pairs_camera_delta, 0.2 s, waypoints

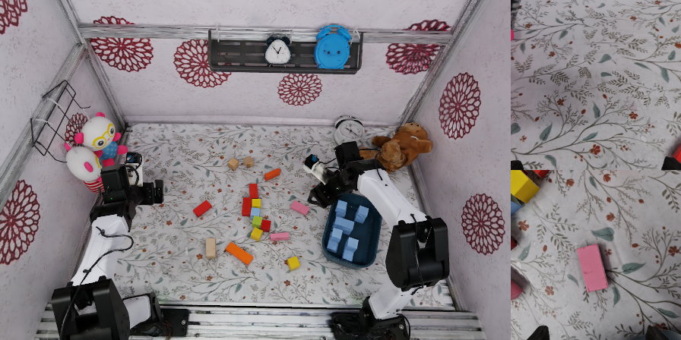R 197 77 988, -39 32 87, 70 -51 50, 64. L -333 45 953, 2 -25 97, 100 2 -1, 89. Camera 981, 1 -57 -82

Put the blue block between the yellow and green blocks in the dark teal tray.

R: position x=-59 y=-21 z=+22 rotation rx=-2.4 ry=+17.3 rz=+16.8 grip=+1 | L: position x=+0 y=+1 z=+0 rotation rx=-0.5 ry=+0.0 rz=+0.0 grip=+1
